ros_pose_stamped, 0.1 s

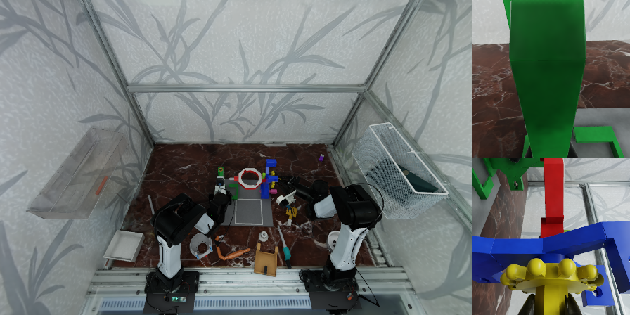R 384 -136 139, 54 84 2, -1 -2 100, 24. L 389 125 72, 96 -4 -26, -4 -100 -1, 14. Camera -111 61 894, 64 -1 -77, -1 -100 0
right_pose: {position: {x: 0.3843, y: -0.1363, z: 0.1391}, orientation: {x: 0.196, y: 0.671, z: 0.686, w: 0.201}}
right_gripper: {position: 0.0237}
left_pose: {position: {x: 0.3887, y: 0.1255, z: 0.0719}, orientation: {x: 0.794, y: -0.020, z: 0.608, w: 0.009}}
left_gripper: {position: 0.0140}

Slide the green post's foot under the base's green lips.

right_gripper: {position: 0.0000}
left_pose: {position: {x: 0.3897, y: 0.1257, z: 0.0746}, orientation: {x: 0.791, y: -0.017, z: 0.612, w: 0.010}}
left_gripper: {position: 0.0000}
